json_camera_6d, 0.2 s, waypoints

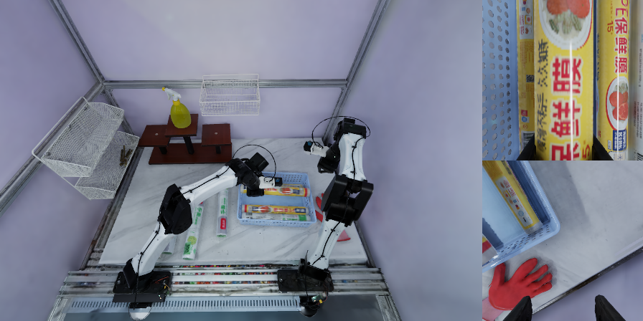R 356 21 868, -6 46 89, 49 -76 43, 54. L 90 133 892, 41 44 80, -5 89 -46, 38. Camera 884, -1 -63 -78
{"right": {"position": [0.356, 0.021, 0.868], "rotation": [-0.867, -0.466, 0.177, 0.494, -0.758, 0.426], "gripper": 0.054}, "left": {"position": [0.090, 0.133, 0.892], "rotation": [0.910, -0.147, -0.389, -0.053, 0.887, -0.459], "gripper": 0.038}}

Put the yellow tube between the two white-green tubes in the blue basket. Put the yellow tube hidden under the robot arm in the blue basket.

{"right": {"position": [0.356, 0.021, 0.868], "rotation": [-0.867, -0.466, 0.177, 0.494, -0.757, 0.427], "gripper": 0.054}, "left": {"position": [0.092, 0.151, 0.923], "rotation": [0.899, -0.178, -0.399, -0.058, 0.857, -0.512], "gripper": 0.000}}
